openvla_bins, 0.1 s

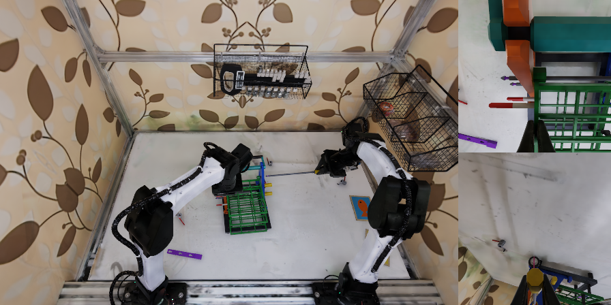R 352 72 928, -36 42 84, 9 91 -41, 13. L -8 140 861, -1 46 89, 100 -8 5, 4. Camera 898, 0 -63 -77

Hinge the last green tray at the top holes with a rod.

128 128 128 128 128 128 0 128 128 128 128 128 128 0
